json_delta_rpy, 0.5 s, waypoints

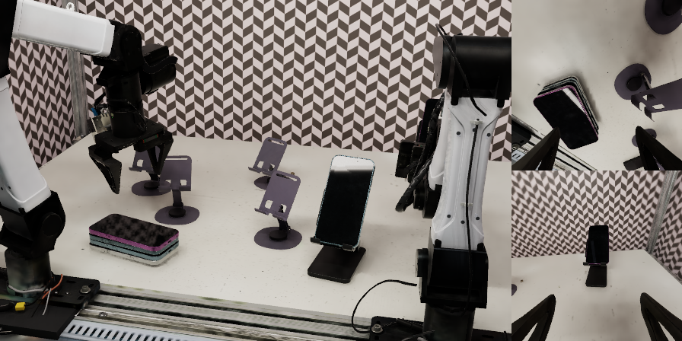R 378 -294 137, 100 -1 -9, -2 -100 -7, 98. L 219 218 112, 12 -2 -99, 83 -55 11, 84. Camera -780 -223 562, 90 21 -38, 22 -97 0

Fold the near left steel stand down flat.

{"right": {"position": {"x": 0.0, "y": 0.1, "z": 0.2}}, "left": {"position": {"x": 73.9, "y": -37.2, "z": 25.3}, "rotation": {"roll": 23.2, "pitch": -8.1, "yaw": -38.2}, "grip": 0.86}}
